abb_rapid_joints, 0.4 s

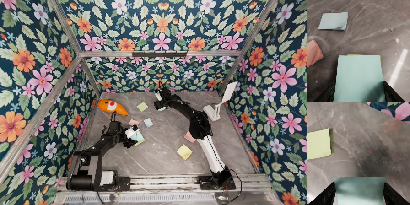R joints 30 146 132 -39 1 0, 551 13 66, 51 30 -80, 50 -86 0, 73. L joints -2 77 31 -16 34 47, 269 199 47, 36 -57 -74, -85 -52 -1, 73. Camera -122 62 893, 64 0 -77, -1 -100 -1
T_ROB_R: MoveAbsJ [30.1,146.4,132.2,-39.4,0.5,0.0], vmax, fine, tool0;
T_ROB_R: g_MoveTo 73.4;
T_ROB_L: MoveAbsJ [-2.4,77.5,30.8,-15.7,34.1,47.3], vmax, fine, tool0;
T_ROB_L: g_MoveTo 73.3;

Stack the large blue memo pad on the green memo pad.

T_ROB_R: g_MoveTo 69.7;
T_ROB_L: MoveAbsJ [-1.9,78.3,30.1,-14.4,37.5,47.9], vmax, fine, tool0;
T_ROB_L: g_MoveTo 69.8;
